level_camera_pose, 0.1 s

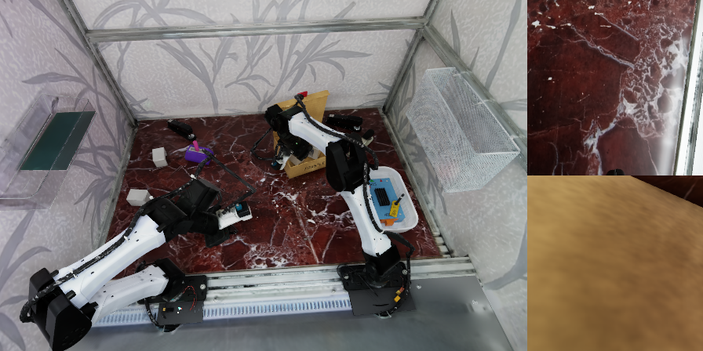R 121 810 674, 32 90 31, -70 0 72, 70. L -99 741 316, 55 82 15, 26 0 -97, 0. Camera 872, -1 82 57, 100 2 0
R530703418532590531430500572070 L475685329555582515526500403000

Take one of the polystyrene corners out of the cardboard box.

R530704418532590530430500572027
